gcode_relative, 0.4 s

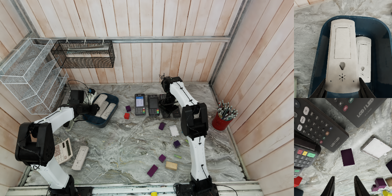R 400 -181 86, -14 15 -98, -75 -66 0, 32. L 457 254 97, 62 -20 -76, -32 -95 0, 48. Camera -138 -68 891, 64 -1 -77, -2 -100 -1

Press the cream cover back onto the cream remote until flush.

T1 G91 G1 X0.0 Y0.0 Z0.0 A0.0 B0.0 C0.0 S32.0
T2 G91 G1 X-0.2 Y0.1 Z-14.1 A-0.1 B0.1 C0.0 S41.5
